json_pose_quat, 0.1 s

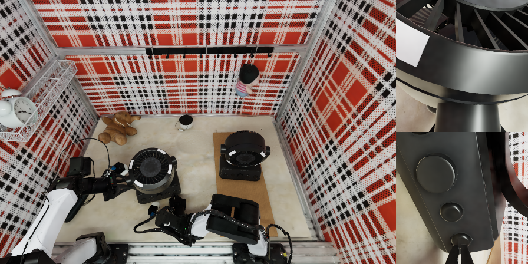R 221 34 46, 87 24 -43, 46 -12 88, 4. L 228 216 163, 35 -68 -64, -89 -46 0, 35. Camera -109 -80 902, 63 1 -77, 0 -100 -1
{"right": {"position": [0.221, 0.034, 0.046], "rotation": [0.273, 0.590, 0.604, 0.462], "gripper": 0.004}, "left": {"position": [0.228, 0.216, 0.163], "rotation": [0.220, 0.776, -0.469, 0.361], "gripper": 0.035}}

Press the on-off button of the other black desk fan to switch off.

{"right": {"position": [0.226, 0.036, 0.043], "rotation": [0.273, 0.590, 0.605, 0.460]}, "left": {"position": [0.227, 0.216, 0.160], "rotation": [0.220, 0.778, -0.470, 0.355], "gripper": 0.000}}
